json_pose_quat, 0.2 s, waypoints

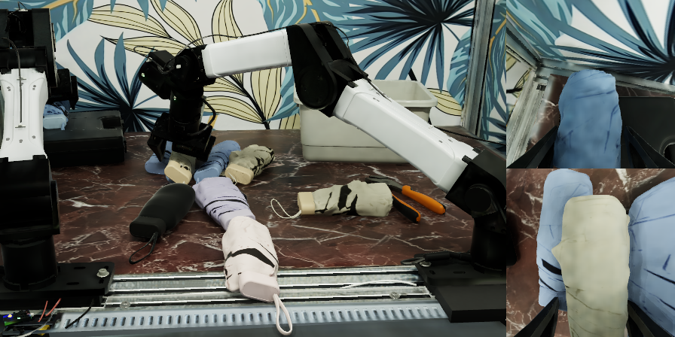R 430 140 32, 49 13 -86, -17 -95 -24, 72. L 649 436 91, 64 5 -76, 18 -98 9, 75. Camera -663 61 416, 94 -6 -35, -6 -100 0
{"right": {"position": [0.430, 0.140, 0.032], "rotation": [0.099, -0.958, 0.113, -0.244], "gripper": 0.072}, "left": {"position": [0.649, 0.436, 0.091], "rotation": [0.012, 0.934, 0.098, 0.343], "gripper": 0.075}}

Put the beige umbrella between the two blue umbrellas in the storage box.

{"right": {"position": [0.431, 0.140, 0.032], "gripper": 0.068}, "left": {"position": [0.649, 0.436, 0.092]}}
